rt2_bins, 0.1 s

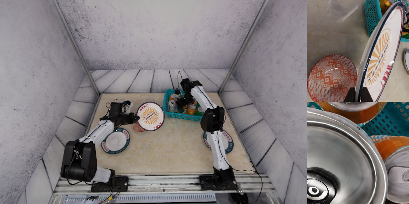R 496 -173 108, 14 8 -99, 52 -85 0, 76. L 355 163 161, 48 -62 -62, -26 -77 58, 6. Camera -139 55 875, 67 0 -75, -1 -100 -1

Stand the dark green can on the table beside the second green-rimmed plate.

0 128 128 128 128 128 128 103 121 123 123 125 134 131 255
